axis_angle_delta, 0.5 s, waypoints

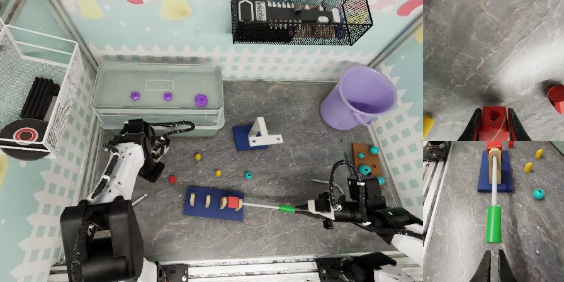R 178 -149 78, 11 81 -57, 99 -14 0, 7. L 320 335 27, -2 0 -100, -50 -86 1, 26. Camera 127 179 750, 40 -8 -91, -4 -100 7

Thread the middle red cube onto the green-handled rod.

right position: 0.0 0.0 0.0; rotation: -0.32 -0.75 0.57 0.1; gripper: 0.6
left position: -2.4 -5.1 6.8; rotation: -0.01 -0.06 -1.00 20.5; gripper: 0.0
